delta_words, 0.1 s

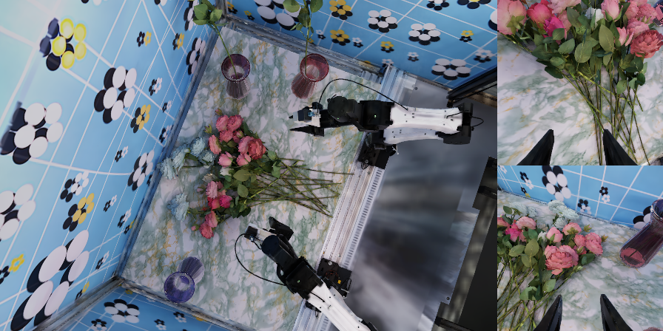R 145 960 198, -85 52 -3, -4 -2 100, 35. L 67 1027 -139, -28 82 49, 44 -34 83, 47. Camera 1210, 0 100 6, 100 0 0

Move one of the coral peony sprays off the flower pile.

R right 50 down 10 near 24 tipaway 1 ccw 15 tipright 5 open 1 L left 17 down 1 away 6 tipnear 4 ccw 15 tipright 4 close 7
